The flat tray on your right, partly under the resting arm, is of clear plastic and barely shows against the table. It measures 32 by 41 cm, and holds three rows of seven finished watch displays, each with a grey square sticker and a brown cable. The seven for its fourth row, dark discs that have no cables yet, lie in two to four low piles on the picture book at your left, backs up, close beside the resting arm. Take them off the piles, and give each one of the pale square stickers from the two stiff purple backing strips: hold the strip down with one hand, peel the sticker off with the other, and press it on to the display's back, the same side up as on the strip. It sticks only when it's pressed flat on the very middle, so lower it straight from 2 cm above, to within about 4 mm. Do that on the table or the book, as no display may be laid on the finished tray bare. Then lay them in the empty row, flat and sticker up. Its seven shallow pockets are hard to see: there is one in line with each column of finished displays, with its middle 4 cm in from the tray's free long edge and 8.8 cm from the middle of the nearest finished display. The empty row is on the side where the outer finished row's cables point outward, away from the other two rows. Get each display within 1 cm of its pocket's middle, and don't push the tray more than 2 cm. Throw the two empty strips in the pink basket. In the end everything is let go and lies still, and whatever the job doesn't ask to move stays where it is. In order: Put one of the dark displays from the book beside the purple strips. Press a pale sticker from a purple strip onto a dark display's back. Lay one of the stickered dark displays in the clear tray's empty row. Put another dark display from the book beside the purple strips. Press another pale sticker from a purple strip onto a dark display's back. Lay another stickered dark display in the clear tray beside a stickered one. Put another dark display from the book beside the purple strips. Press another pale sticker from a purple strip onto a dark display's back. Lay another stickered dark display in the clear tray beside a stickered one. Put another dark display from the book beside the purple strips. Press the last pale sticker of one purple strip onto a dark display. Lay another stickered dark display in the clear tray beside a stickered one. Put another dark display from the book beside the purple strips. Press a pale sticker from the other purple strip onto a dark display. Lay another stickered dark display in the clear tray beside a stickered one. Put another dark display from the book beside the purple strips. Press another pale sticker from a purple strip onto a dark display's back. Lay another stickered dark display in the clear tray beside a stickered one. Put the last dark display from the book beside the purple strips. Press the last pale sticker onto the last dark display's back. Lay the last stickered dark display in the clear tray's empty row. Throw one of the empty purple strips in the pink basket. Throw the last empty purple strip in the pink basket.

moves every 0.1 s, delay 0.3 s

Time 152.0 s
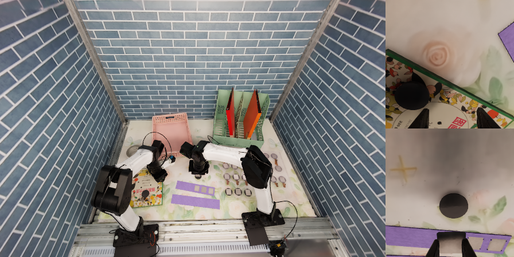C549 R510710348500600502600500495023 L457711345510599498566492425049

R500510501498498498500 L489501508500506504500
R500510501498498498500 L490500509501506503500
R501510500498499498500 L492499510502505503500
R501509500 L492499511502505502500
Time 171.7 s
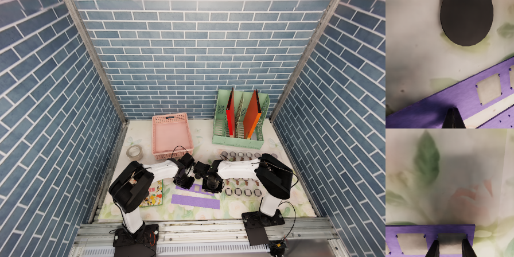C549 R527722329502600501599498485023 L497721335531595497585471455000

R504504498499500498506 L495504497499500503500
R504504498 L495504497499500503500
R504504498500500503500 L495504497499500503500
R503503498501500507500 L495504497499500503500
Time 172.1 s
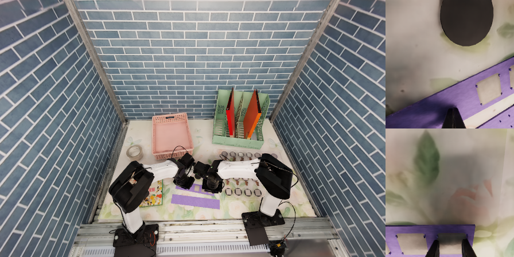C549 R528722329502600501599498485023 L497721335531595497585471455000

R503503498501500511500 L495504497499500503500
R502502497501499514500 L495504497499500503500
R502500497500499510500 L495504497499500503500
R501498497499499506500 L495504497499500503500
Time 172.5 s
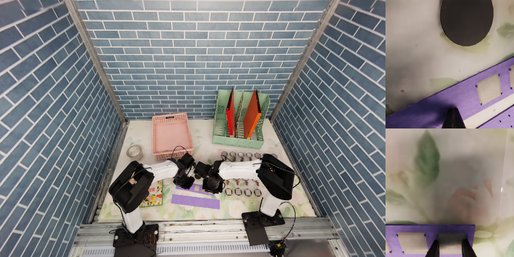C549 R527722329499600503599502485023 L497721335531595497585471455000

R501493497498499500500 L495504497499500503500
R501488497497499498500 L495504497
R501480497496499492500 L495504497
R500474498496500488500 L495504497
